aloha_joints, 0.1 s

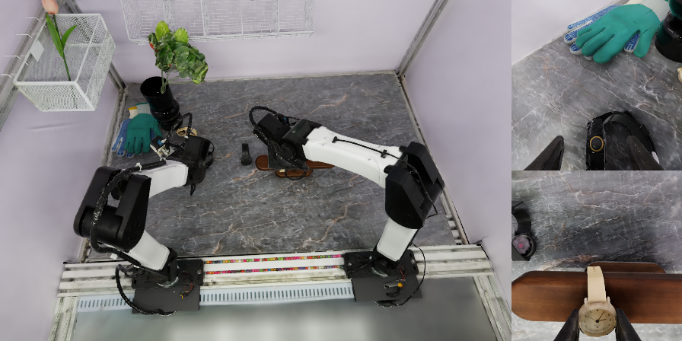R joints 47 104 81 -52 16 44, 301 -46 103, 36 0 -93, 0 -100 0, 32. L joints -19 93 41 -14 -50 -53, 329 325 56, 48 64 -60, 74 -66 -11, 56. Camera -110 40 841, 46 0 -89, -4 -100 -2
[-0.333, 1.626, 0.711, -0.250, -0.868, -0.929, 0.61, 0.823, 1.823, 1.414, -0.906, 0.273, 0.773, 0.35]

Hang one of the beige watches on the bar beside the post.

[-0.318, 1.651, 0.713, -0.232, -0.846, -0.909, 0.62, 0.823, 1.823, 1.414, -0.906, 0.273, 0.773, 0.30]
